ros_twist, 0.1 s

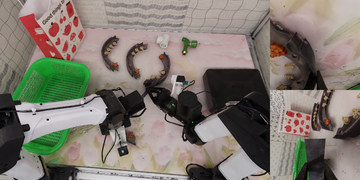R 308 -72 91, 69 68 -26, 2 -38 -93, 26. L 182 66 37, 9 8 -99, -34 94 5, 5. Camera -3 -23 711, 45 2 -89, 1 -100 -2

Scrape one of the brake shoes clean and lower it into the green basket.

right_twist: {linear: {x: 0.000, y: 0.000, z: 0.005}, angular: {x: -0.02, y: 0.00, z: 0.00}}
right_gripper: {position: 0.000}
left_twist: {linear: {x: 0.000, y: 0.000, z: 0.000}, angular: {x: 0.00, y: 0.00, z: 0.00}}
left_gripper: {position: 0.000}
